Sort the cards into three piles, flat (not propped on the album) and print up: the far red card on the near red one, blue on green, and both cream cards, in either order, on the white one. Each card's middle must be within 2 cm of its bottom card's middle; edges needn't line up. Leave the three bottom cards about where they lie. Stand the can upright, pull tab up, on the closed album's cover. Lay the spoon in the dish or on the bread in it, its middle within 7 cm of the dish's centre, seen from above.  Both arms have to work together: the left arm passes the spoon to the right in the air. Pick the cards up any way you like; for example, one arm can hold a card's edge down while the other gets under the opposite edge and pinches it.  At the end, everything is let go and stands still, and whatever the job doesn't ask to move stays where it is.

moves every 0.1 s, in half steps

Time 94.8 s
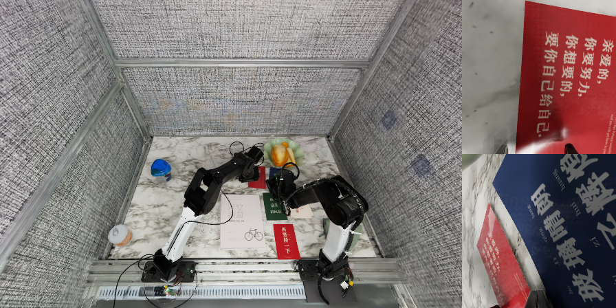C551 R550724383469563571540576449000 L529722386523594524597477501040

R507526482488500495500 L497514495
R507524485490500497500 L497514495
R507524485490500497500 L497514495
R507524485490500497500 L497514495
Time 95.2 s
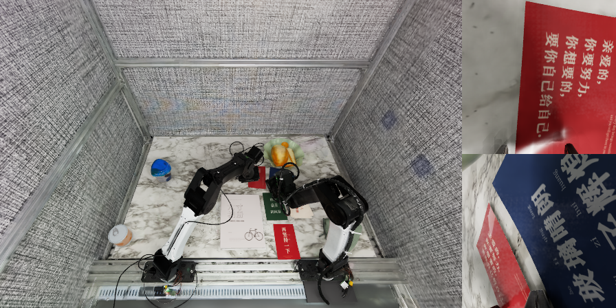C551 R550724383469564571540576449000 L529722386523594524597476501040

R507522485490500497500 L497514495
R507522485490500497500 L497514495
R506522484490500497500 L497514495
R506522484490500497500 L497514495
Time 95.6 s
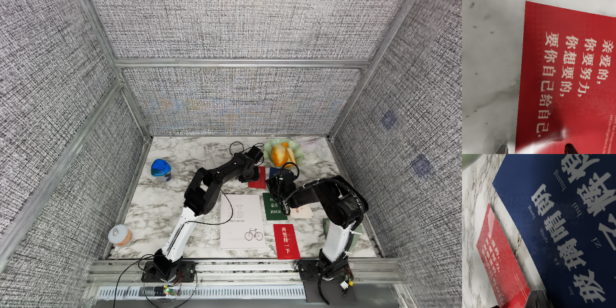C551 R549724384469564571540576449000 L529722386523594524597476501040

R507522485490500497500 L497514495
R507522485491500498500 L497514495
R507522482491500498500 L497514495
R506520484494500498500 L502512494499500502500
R506518484 L509510492502500501500
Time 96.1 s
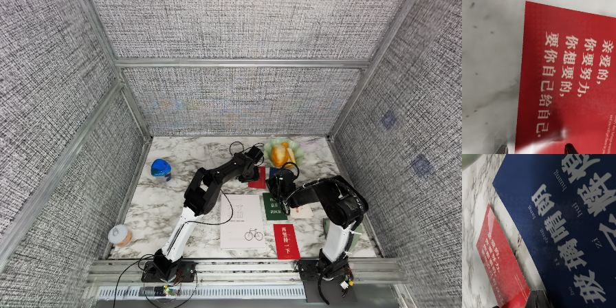C551 R549724384469564571540576449000 L529722386523594525597476501040

R504520483 L518508494503500500500
R503518484 L522508495506500499500
R498520483 L528506495505500497500
R496520483 L532504496505500497500
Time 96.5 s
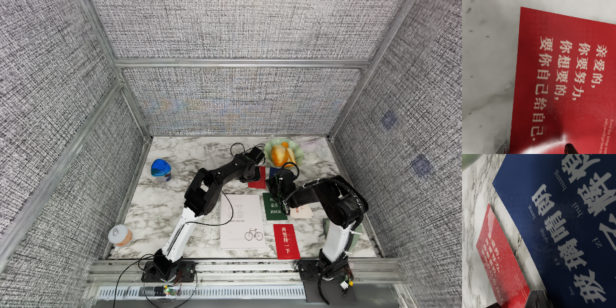C551 R549724384470564571540576449000 L530722386522593528597477502040

R497518485 L532502493504500495500
R497520485 L532500493501502493500
R497520485494498501500 L531498494499502492500
R497520485494498501500 L531496494499504492500
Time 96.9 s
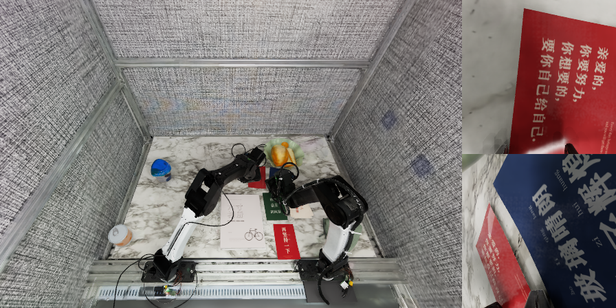C551 R549724384471564571540576449000 L530722387520593530597478503040

R497518485494498501500 L531492494496506489500
R496520483494498501500 L531488494495508488500
R496520483494498501500 L531480494490510481500
R496520483494498501500 L532470493484512476500
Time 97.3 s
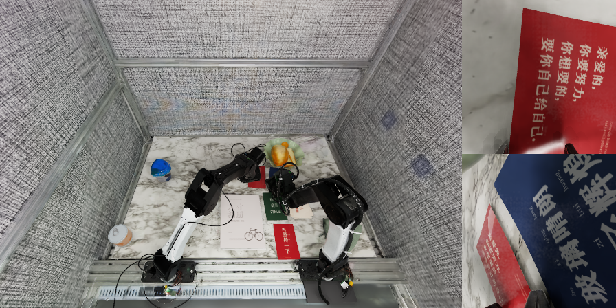C551 R549724384471564571540576449000 L530722387521593529597477504040

R497520482493498499500 L533452491477514468500
R497520482492498501500 L537436489477516462500
R497520482492498501500 L543420489479520459500
R497520482492498501500 L550414487484520460500
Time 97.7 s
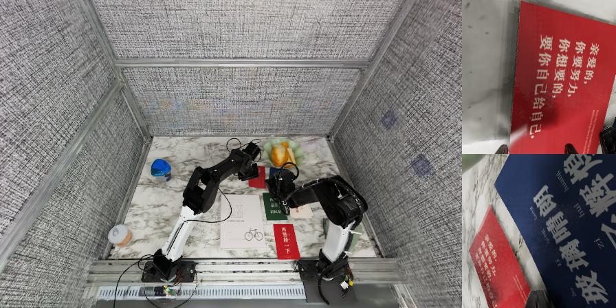C551 R549724384471563572540576449000 L530719386531593518594468506040

R497520482492498501500 L549422488490518468500
R497520482492498501500 L548428486495518472500
R497520482492498501500 L548438483496520476500
R497520482493498499500 L547440484499518479500
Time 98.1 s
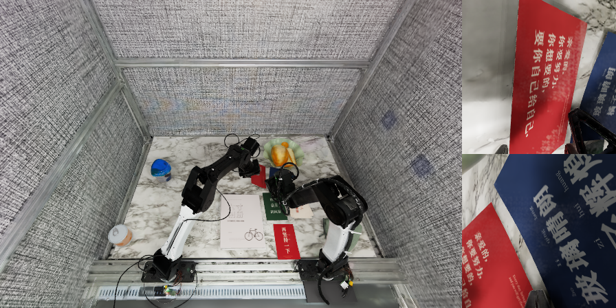C551 R549724384471563572540576449000 L533713386541590513591458504040

R497520482493498499500 L539448488501516483500
R497520482492498501500 L536458488505514488500
R497520482492498501500 L533464488506514492500
R497520482492498501500 L533462491509512492500
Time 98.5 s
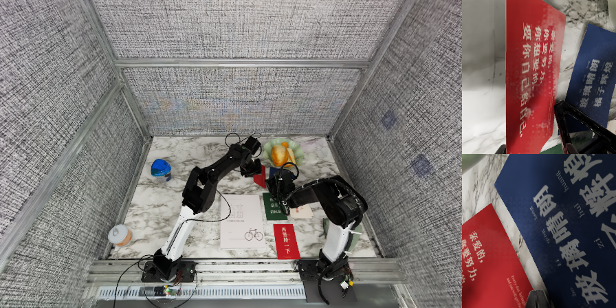C551 R549724384471563572540576449000 L536710385545589511589455501040

R497520482492498501500 L534466494512512495500
R497520482492498501500 L534470497514510496500
R497520482492498501500 L530472502514510496500
R497520482492498501500 L526472503512508495500
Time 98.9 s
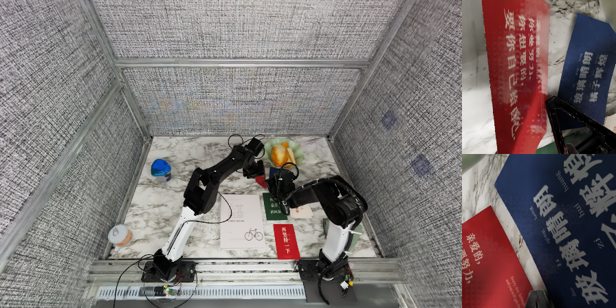C551 R549724384471563572540576449000 L539710383545589511589455497040

R497520482492498501500 L520472507509508495500
R498520483492498501500 L516472508509506495500
R497520482492498501500 L516472508509506495500
R498520483492498501500 L518472507508506494500
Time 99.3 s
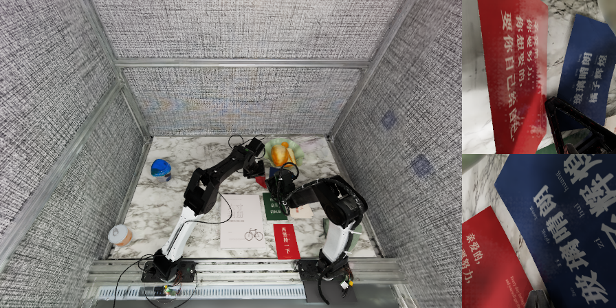C551 R549724384471563572540576449000 L539710383544589512590456496040

R498520483493498499500 L518472507508506494500
R498520483493498499500 L516472506507506495500
R498520483493498499500 L513480503505504497500
R497520482492498501500 L506492499
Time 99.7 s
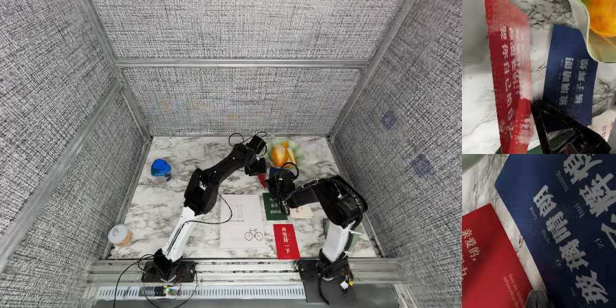C551 R549724384471563572540576449000 L541706384547587515588454492040

R497520482492498501500 L498504496
R497520482492498501500 L497506497
R497520482492498501500 L497506497
R497520482492498501500 L497506497
R497520482492498501500 L497506497
R497520482492498501500 L497504497
R498520483492498501500 L497504497
R498520483492498501500 L498504499
R498520483493498499500 L498504499
R498520483493498499500 L498504499
R498520483493498499500
R497520482492498501500
R497520482492498501500
R497520482492498501500
R497520482492498501500
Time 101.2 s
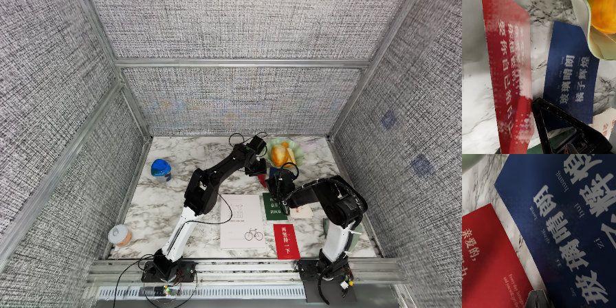C551 R549724384471563572540576449000 L541706384546587514589454492040

R497520482492498501500
R497520482492498501500
R497520482492498501500
R498520483492498501500
R497520482492498501500 L499500502498500499461
R498520483493498499500 L499498502500500500461
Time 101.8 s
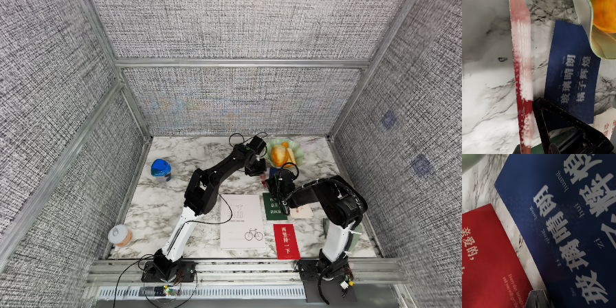C551 R550724384471563572540576449000 L541707384546588514589455493009

R498520483493498499500 L497498500500500500483
R497520482492498501500 L503492500
R497492485503498505500 L497466500
R499462489514498509500 L493440499
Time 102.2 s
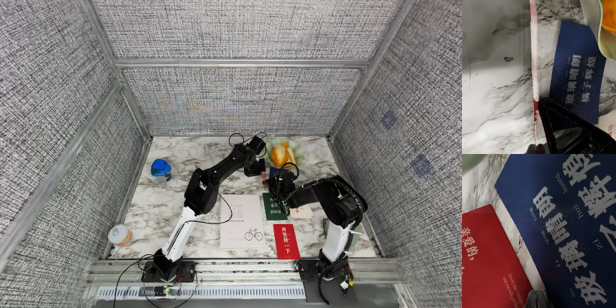C551 R550724384471563572540576449000 L540707384545588514590456493001

R499436492524498512500 L496430489498508496500
R500408500533498514500 L504426480499514494500
R513392506526490509500 L506438468498518496500
R525372513523480504500 L504448461496522499500
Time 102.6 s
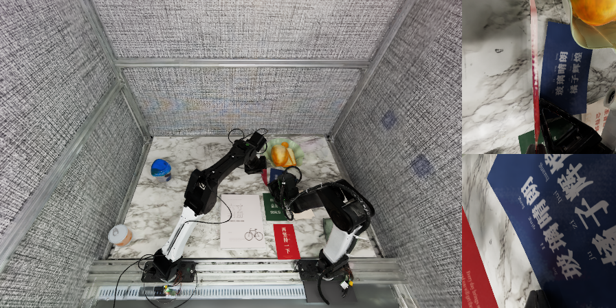C551 R552722378470565570542575449000 L540700382546588511589455490001

R537368518515472497500 L507452457497524497500
R543378517509466492500 L514454452498528496500
R538400511500460487500 L516472443495530496500
R536416501494456485500 L517468442495532496500
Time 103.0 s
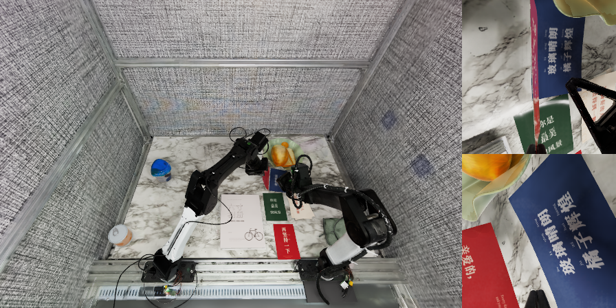C551 R562713377466572561553568449000 L541697376546589503588455482001

R539424496493456484500 L521464431495540493500
R541428495493456484500 L525462420493546489500
R544430495494456482500 L527472405492552488500
R545434496494456482500 L526476397490556487500
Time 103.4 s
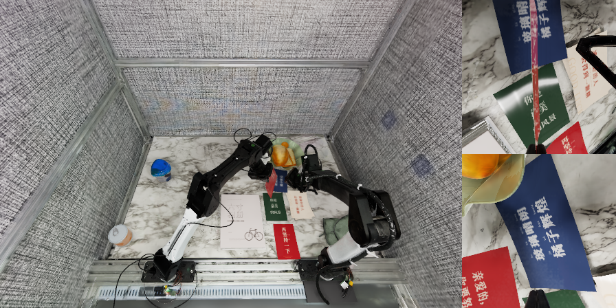C551 R570708374465583542568554450000 L545696365548587490581452467001

R548446496493456481500 L521480393489556485500
R552458494490456481500 L517478392488556483500
R555462494488458480500 L514476392487556481500
R556462495491458480500 L514468392489554478500
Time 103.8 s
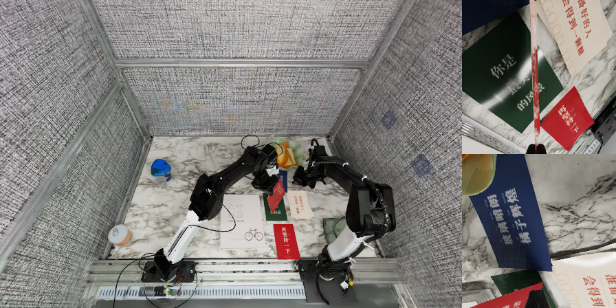C551 R579707370467592521581539457000 L548700350545584471569446452001

R539464504502468486500 L511458424494540479500
R543470505501470483500 L508460421492540478500
R550474505498470480500 L510458420492542475500
R545472521506478484500 L507458433492534478500
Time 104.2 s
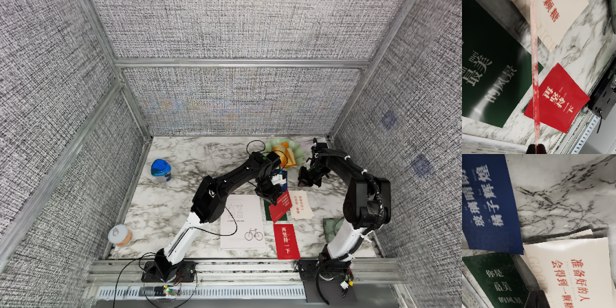C551 R585706366471596505590529466000 L550702339543580458556440443001

R551476519504476483500 L506462424491536477500
R557480513501472480500 L508464413489540475500
R547478521506478484500 L503466427489534478500
R535478527513486487500 L504466423489534475500
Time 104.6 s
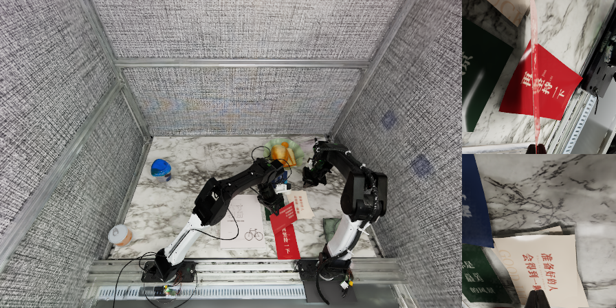C551 R590707364478597493595520475000 L551704328540575447543434438001

R521474528516492493500 L503470422487534471500
R515472536522496495500 L499474429488530477500
R512472541524500496500 L504472439491528474500
R511474543524502496500 L509468448492524472500
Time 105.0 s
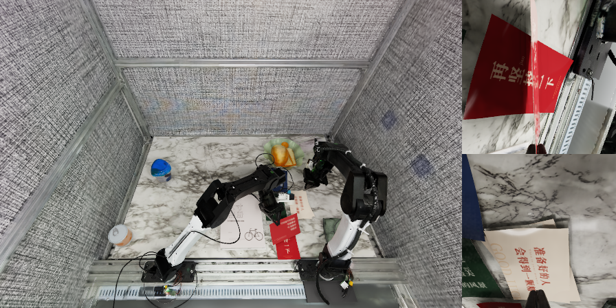C551 R591707363480597491596518478000 L551707319536570438531428437001

R510474542523502498500 L504478451492522475500
R508478538523502498500 L503480459492518478500
R505482525517502498500 L507474470494514479500
R503486515511500499500 L508474481494508482500
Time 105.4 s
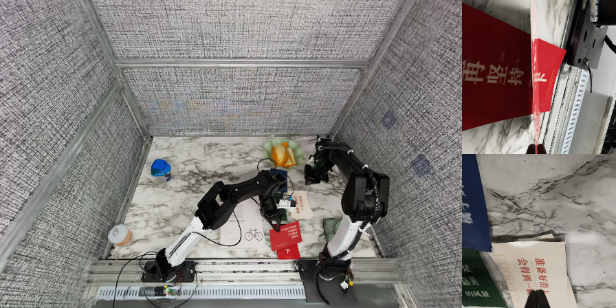C551 R593704368481598499596519479000 L551709314534566433522425437001

R501494506 L507478488496506483500
L506486489495504488500
L505488491496504489500
L505490491495502491500
